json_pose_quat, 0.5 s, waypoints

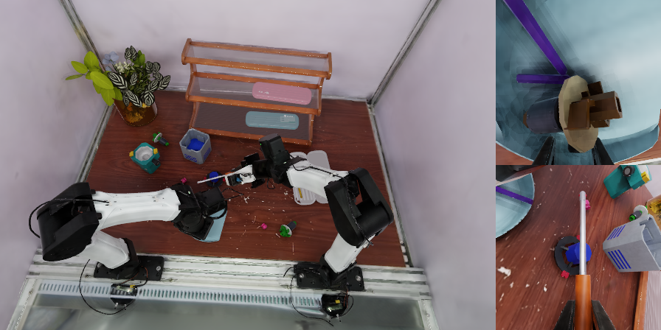R 301 1 90, 17 78 -61, 76 29 59, 12. L 117 112 28, 2 2 -100, -36 -93 -3, 27. Camera -135 -40 883, 51 0 -86, 4 -100 2
{"right": {"position": [0.301, 0.001, 0.090], "rotation": [0.115, -0.414, -0.795, -0.428], "gripper": 0.012}, "left": {"position": [0.117, 0.112, 0.028], "rotation": [0.011, -0.983, 0.182, -0.011], "gripper": 0.027}}

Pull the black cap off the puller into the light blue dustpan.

{"right": {"gripper": 0.000}, "left": {"position": [0.118, 0.103, 0.027], "rotation": [-0.005, -0.983, 0.180, -0.015], "gripper": 0.028}}
